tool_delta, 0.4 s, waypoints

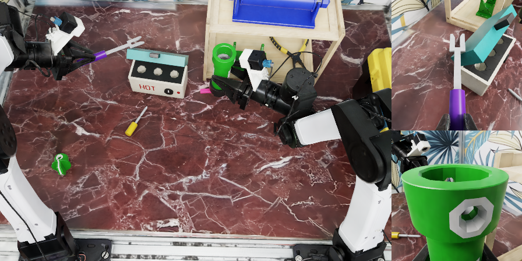R 64 673 448, -87 0 49, 49 0 87, 40. L -256 687 503, 76 52 37, 44 0 -90, 16. Camera 822, 1 91 41, 100 -1 0

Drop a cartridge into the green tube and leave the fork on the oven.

R500500500500500500460 L495516490500502501484
